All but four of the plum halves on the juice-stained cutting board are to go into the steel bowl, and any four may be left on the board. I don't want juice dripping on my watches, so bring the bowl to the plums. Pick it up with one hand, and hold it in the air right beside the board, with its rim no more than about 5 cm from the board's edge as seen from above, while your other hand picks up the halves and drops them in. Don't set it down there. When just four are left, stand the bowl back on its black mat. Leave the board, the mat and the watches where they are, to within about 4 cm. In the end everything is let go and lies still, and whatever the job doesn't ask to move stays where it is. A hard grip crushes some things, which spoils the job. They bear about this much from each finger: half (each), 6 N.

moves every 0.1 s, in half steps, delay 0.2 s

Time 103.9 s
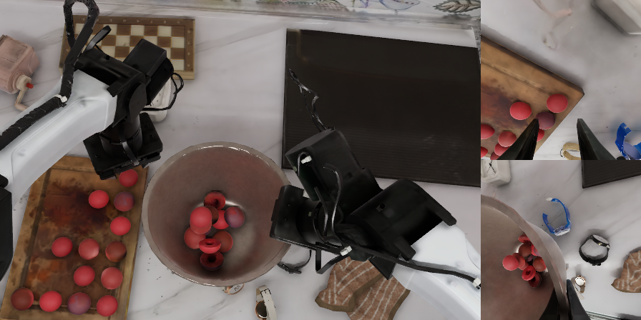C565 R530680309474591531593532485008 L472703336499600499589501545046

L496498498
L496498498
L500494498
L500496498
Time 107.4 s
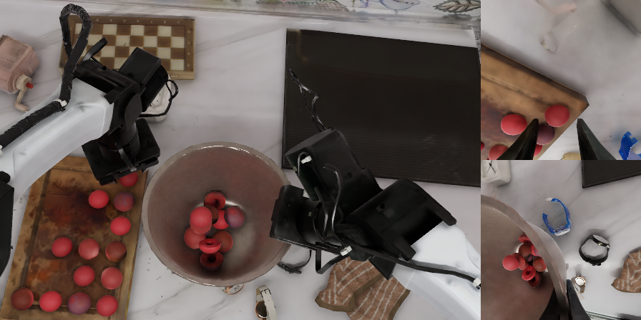C565 R530680309474591531593532485008 L472708336502600500589498546046

L500504500
hold
hold
hold
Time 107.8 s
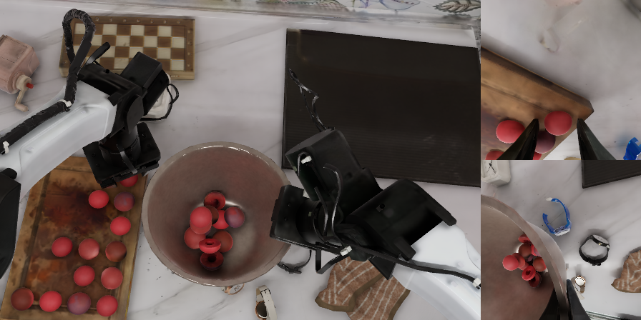C565 R530680309474591531593532485008 L472710336501600498589500546046

L500498500500498500480
L500498500500498500480
L500498500500498500488
hold
hold
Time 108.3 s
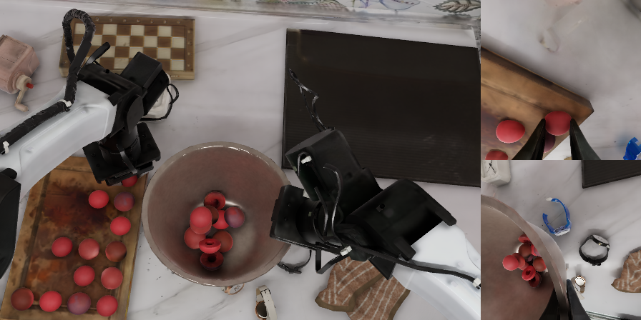C565 R530680309474591531593532485008 L472710336501600498589500546028

hold
L496480492496500502500
L491462484492500504500
L489418478492500504500
L489384476492500504500
L495344476500500500500
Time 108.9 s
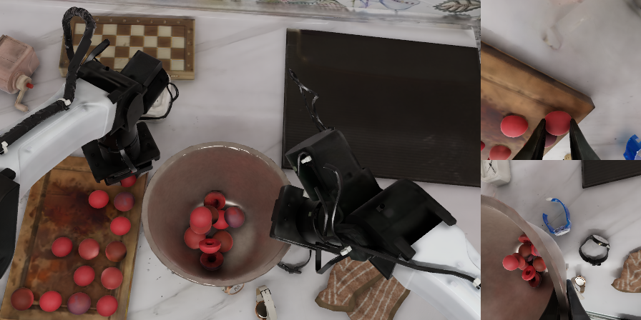C565 R530680309474591531593532485008 L471708335500600496589501546028

L501312474510500496500
L522302463520498491500
L544304452525496487500
L589350434527492485500
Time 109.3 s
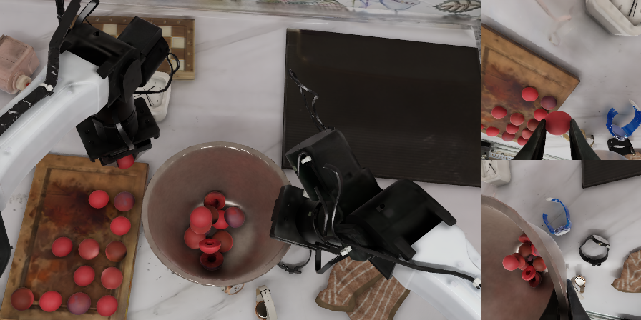C565 R530680309474591531593532485008 L472689336502600499589499546028

L625398422527490485500
L646454415527492485500
L654482421531494483500
L616520451527496483500
